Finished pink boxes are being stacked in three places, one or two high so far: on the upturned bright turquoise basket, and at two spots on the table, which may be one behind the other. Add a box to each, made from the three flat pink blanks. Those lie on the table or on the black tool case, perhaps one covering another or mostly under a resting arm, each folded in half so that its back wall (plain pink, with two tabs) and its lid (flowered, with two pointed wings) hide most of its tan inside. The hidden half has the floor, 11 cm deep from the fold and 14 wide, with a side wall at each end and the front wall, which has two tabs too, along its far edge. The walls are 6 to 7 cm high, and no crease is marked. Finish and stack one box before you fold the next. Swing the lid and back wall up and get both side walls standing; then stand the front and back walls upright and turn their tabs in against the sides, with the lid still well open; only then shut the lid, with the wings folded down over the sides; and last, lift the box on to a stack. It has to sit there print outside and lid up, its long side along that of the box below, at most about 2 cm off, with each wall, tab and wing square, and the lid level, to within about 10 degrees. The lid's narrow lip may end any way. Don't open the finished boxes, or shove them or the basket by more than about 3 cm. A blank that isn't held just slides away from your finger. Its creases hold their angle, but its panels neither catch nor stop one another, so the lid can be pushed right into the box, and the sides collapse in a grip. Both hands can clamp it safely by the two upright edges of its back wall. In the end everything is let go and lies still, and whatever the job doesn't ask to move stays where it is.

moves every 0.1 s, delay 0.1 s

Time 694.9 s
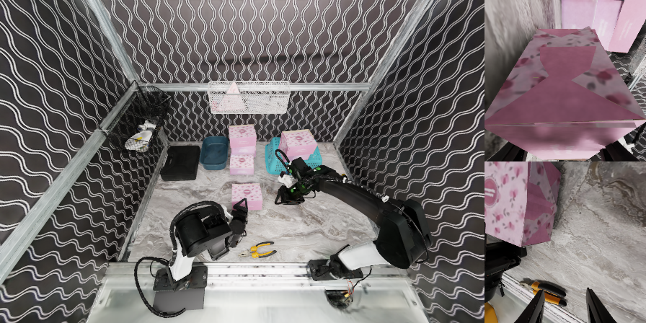C552 R541674327457590500589543513040 L505687332533522592500403523069

L500482501502500500500
L499478502503500500500
L499478502503500501500
L499478502503500501500
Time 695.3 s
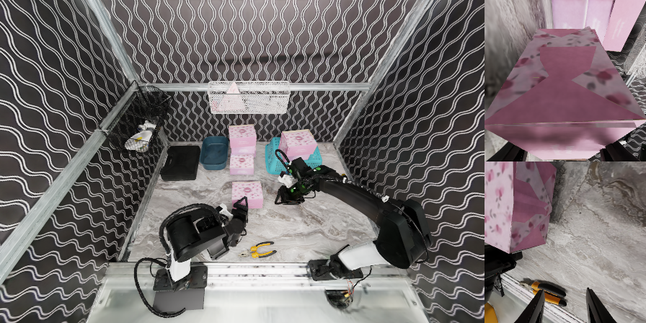C552 R541674327457590500589543513040 L505682332533520592499402521069

L500485501
L499492501
L499498501
L499498501
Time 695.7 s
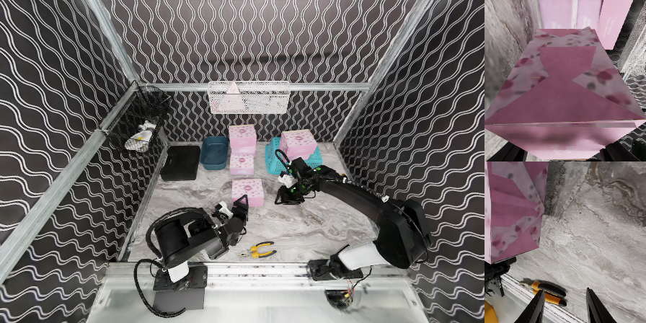C552 R541674327457590500589543513040 L505678333533518593500402519069

L500497501
L500496501
L500496501
L500495501
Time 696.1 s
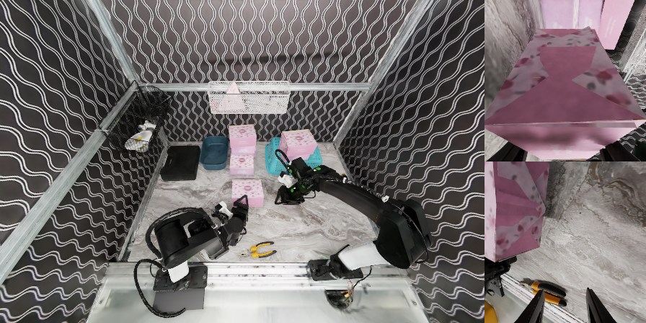C552 R541674327457590500589543513040 L505678332533518592501402519069

L500497501
L500498501
hold
hold
